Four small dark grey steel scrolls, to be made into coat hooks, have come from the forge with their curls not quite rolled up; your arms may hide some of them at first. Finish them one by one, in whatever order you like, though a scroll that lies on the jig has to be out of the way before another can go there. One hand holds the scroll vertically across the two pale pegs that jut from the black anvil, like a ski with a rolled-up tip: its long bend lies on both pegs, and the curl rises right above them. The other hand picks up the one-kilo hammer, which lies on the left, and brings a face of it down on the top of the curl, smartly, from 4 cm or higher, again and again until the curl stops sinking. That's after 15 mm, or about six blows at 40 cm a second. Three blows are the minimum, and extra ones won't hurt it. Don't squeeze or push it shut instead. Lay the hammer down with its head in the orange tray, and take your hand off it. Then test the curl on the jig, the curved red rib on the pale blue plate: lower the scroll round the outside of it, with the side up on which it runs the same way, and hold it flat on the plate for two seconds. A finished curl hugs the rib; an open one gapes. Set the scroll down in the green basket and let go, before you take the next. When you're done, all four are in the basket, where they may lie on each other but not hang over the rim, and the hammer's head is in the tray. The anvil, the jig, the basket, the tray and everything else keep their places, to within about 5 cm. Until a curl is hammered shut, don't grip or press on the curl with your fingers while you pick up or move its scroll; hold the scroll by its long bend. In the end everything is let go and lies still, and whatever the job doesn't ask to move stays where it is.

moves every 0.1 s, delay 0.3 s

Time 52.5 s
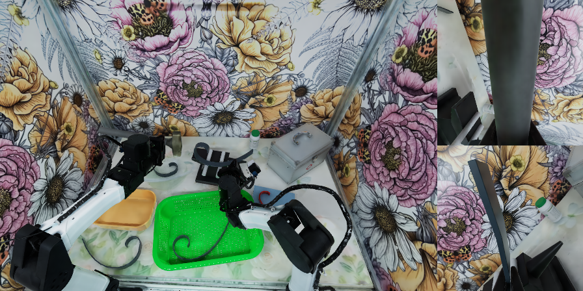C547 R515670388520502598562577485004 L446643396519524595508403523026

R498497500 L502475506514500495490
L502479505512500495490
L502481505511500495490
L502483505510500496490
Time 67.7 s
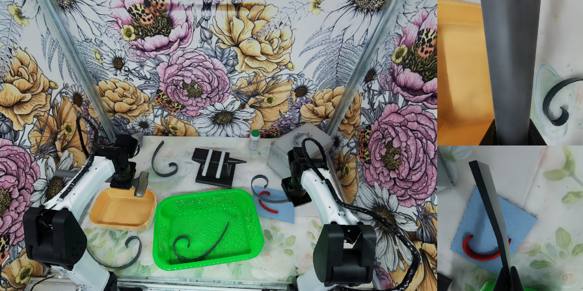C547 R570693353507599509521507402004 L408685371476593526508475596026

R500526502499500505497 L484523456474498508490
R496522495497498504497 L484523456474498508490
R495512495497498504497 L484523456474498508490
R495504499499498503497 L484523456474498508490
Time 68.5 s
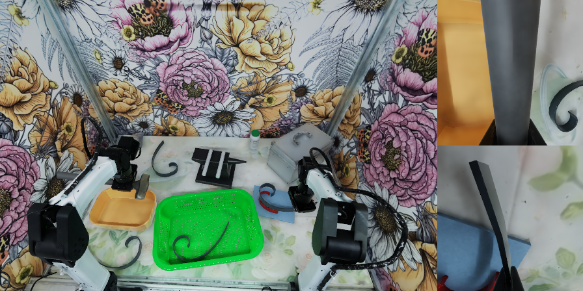C547 R575707352501600500513500401004 L407689370475594521508480598026

R496499498499498503497 L493502469486500503490
R497499498 L496502472487500502490
R498499498 L497501475489500501490
R499499498 L498501479490500501490
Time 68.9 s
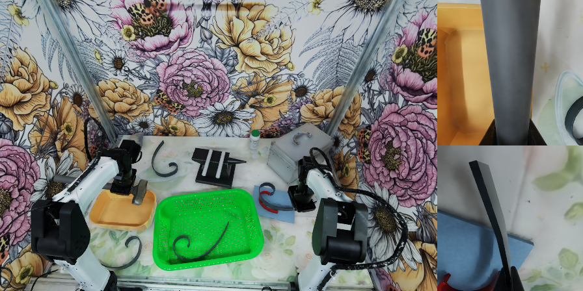C547 R574707353500600501514501401004 L405691366470594514508487599026

L499501483492500501490
L500500487494500501490
L500500491496500500490
R501499502 L500500494
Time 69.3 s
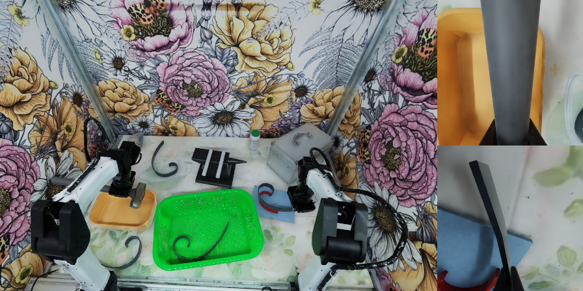C547 R573707352498600500515500401004 L404691363469595509508493599026

R501499502 L501499497
R501499502
R501498502
R500498502
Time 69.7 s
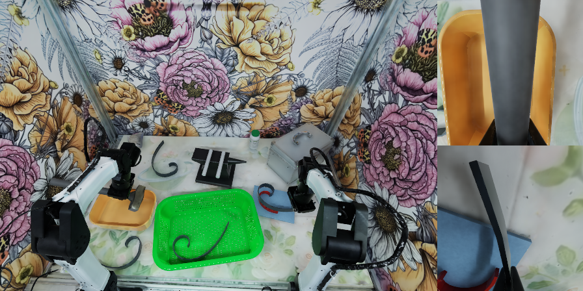C547 R574707352498600499515500401004 L404691361469595506508497600026

R500498502
R500499502
hold
hold
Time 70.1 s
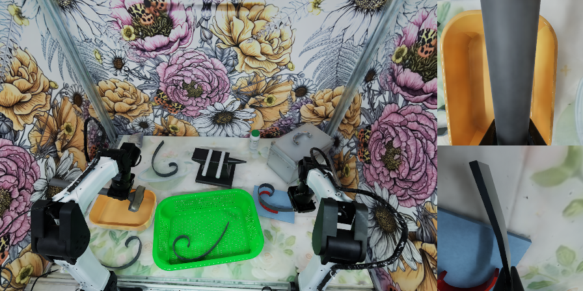C547 R574707352498600500515500401004 L404691360469595505508497600026

hold
R500501501 L501507505503502500490
R501503502 L501514510505503500490
R501505502501500499497 L500528509505504500490
R501507503 L499536507505504500490
R501509503 L499539504504504501490
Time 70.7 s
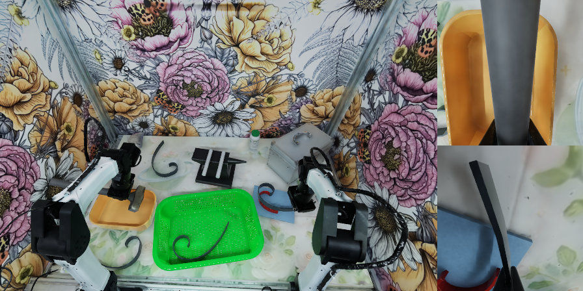C547 R574707352498600500515500401004 L404693361469595506508497600026

R501512500 L500537502503503501490
R501512498 L500529504503502501490
R501513495498500499497 L499525504503501500490
R501510495 L498520503501501501490
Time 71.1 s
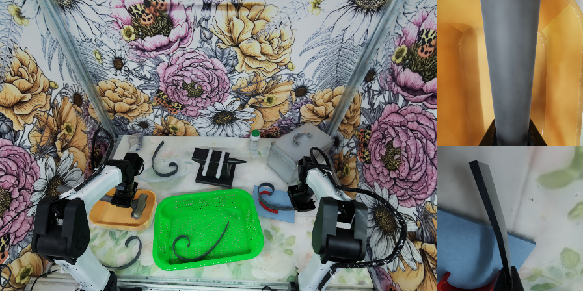C547 R574708354499600501515502401004 L404705358469595505511499599026

R500509494 L498518499499501501490
R500507494 L499514499
R500507494 L499511500
R501506494 L499510500
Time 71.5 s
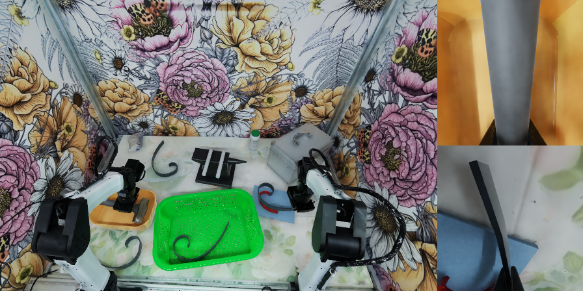C547 R574709354498600501515501401004 L404710358469595507511497599026

R500506494 L499509501
R500505495 L499509500
R500502498 L499509500
L499508500
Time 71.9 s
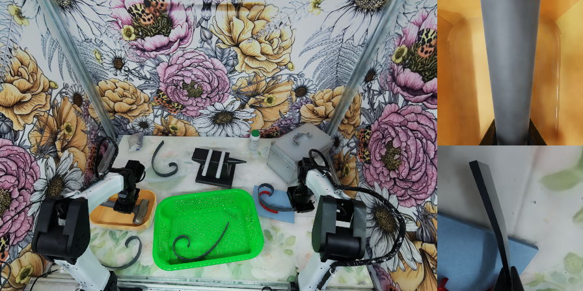C547 R574710353498600500515500401004 L404711358469595507511497599026

L498505499
L498503499
L499503499
L499503499
